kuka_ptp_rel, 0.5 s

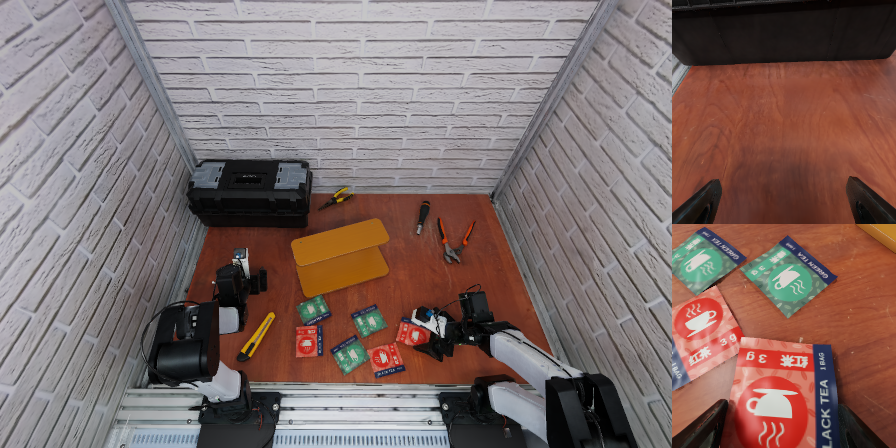R joints 7 64 17 -21 -39 -56, 182 -181 33, 22 65 -72, 94 -34 -2, 77. L joints 8 90 22 38 2 6, 374 346 58, 86 8 -51, 5 -100 -7, 89. Camera -115 62 931, 61 0 -79, 0 -100 0

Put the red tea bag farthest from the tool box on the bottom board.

R: PTP_REL {A1 -0.16, A2 0.11, A3 0.17, A4 -0.02, A5 -0.07, A6 -0.56}
R: GRIP(70.0)
